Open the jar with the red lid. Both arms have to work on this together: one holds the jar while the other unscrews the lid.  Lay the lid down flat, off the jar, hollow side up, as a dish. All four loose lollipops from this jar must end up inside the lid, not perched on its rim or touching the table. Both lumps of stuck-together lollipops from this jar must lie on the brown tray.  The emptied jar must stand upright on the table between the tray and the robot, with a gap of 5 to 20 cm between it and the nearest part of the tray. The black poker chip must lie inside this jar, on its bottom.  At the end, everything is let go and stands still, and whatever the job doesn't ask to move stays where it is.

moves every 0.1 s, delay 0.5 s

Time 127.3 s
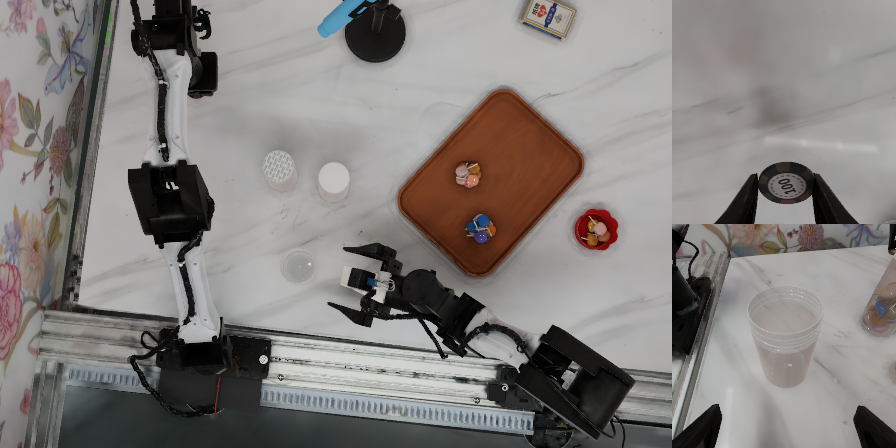C584 R501818261411540523526501597093 L439824344500600500600500501038

R496489505503503505500
R496490504503502505500
R497490504503502504500 L500500500500500500490
R497492503502502504500
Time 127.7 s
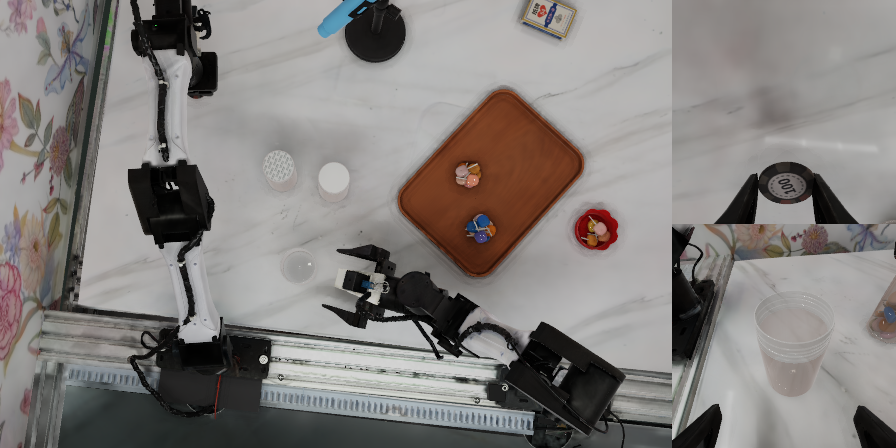C584 R499818260410538523525501597093 L439824344500600500600500501038

R498494502501502503500 L500500500500500500504
R499496502
hold
hold
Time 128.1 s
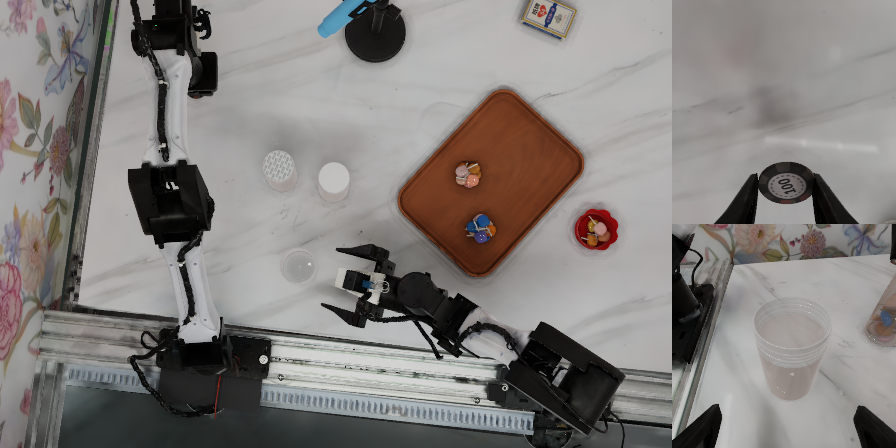C584 R499817260410536524526500597093 L439824344500600500600500501038

R501502500
R501502500
R501502500
R501502500 L500500500500500500490
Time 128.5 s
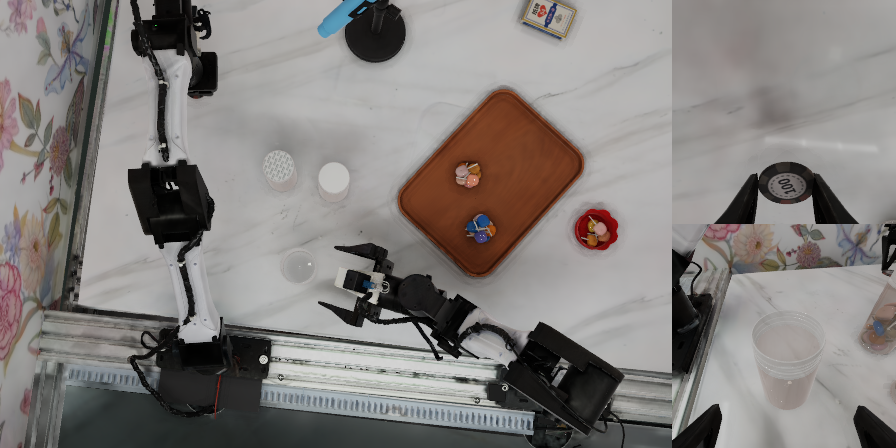C584 R498815261409533526527500596093 L439824344500600500600500501038

L500500500500500500504
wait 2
R494506502501499500500 L500500500500500500490
R487510504501499502500
R476516507502499504500 L500500500500500500504
